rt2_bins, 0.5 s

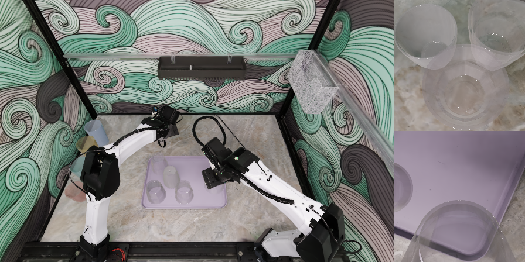R 227 -126 183, 32 14 -94, 39 -92 -1, 71. L 492 121 143, 63 24 -73, 36 -93 0, 96. Camera -129 -58 877, 65 0 -76, 0 -100 -1

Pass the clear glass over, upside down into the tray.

0 128 128 83 128 128 128 110 148 132 91 128 128 128 1
